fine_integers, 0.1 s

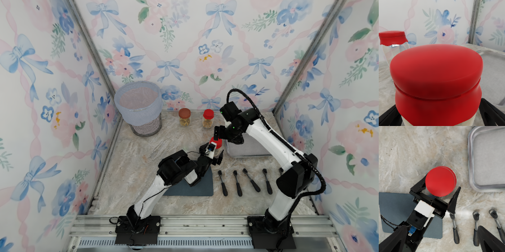R 345 -102 219, 25 15 -96, -5 -98 -17, 90. L 390 -82 61, 85 -52 -6, -52 -85 0, 94. Camera -117 74 901, 63 0 -78, 0 -100 1
34485,-10246,21937,-29528,1114,-3721,9038,39038,-8226,6118,19764,-5617,18558,9380

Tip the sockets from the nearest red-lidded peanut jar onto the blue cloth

34474,-10253,21937,-29533,1105,-3727,8954,39038,-8226,6118,19764,-5617,18558,5204
